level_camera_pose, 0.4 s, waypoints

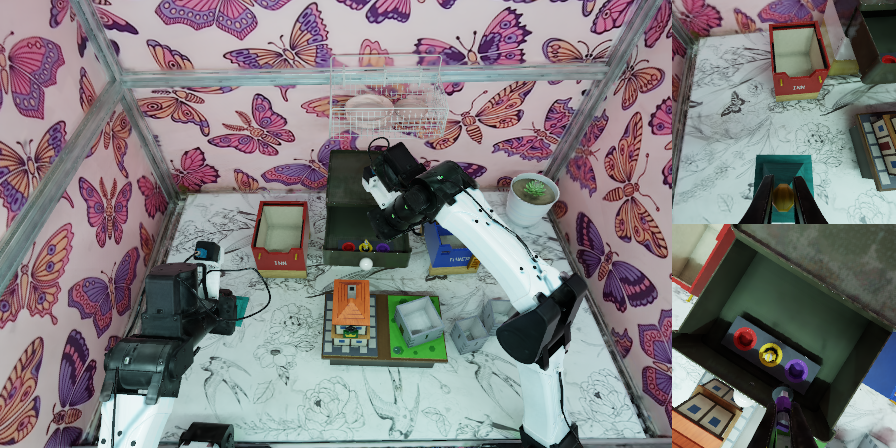R 92 647 519, -22 90 38, 87 1 49, 11. L -214 632 354, 9 66 74, 99 1 -12, 13. Camera 906, -1 77 64, 100 1 0
R523662380478590538587501549011 L447658339509566574599501488013

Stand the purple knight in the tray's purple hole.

R522673388474589539583500556000 L447658339509566574599501488007
